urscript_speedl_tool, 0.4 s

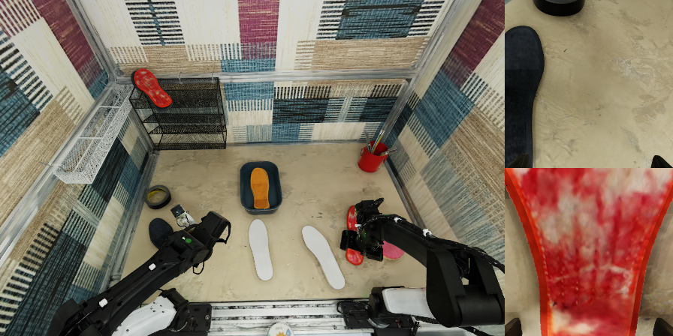R 353 853 295, 2 100 5, 95 0 -33, 86. L -213 733 327, -36 70 62, 79 -12 60, 77. Camera 866, -2 78 63, 100 2 0

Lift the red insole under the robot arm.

speedl(in_tool([-0.019, 0.038, -0.012, -0.12, -0.03, -0.03]), a=5) # right
rq_move(18) # right
speedl(in_tool([-0.023, 0.018, 0.000, -0.08, -0.08, -0.02]), a=5) # left
rq_move(8) # left
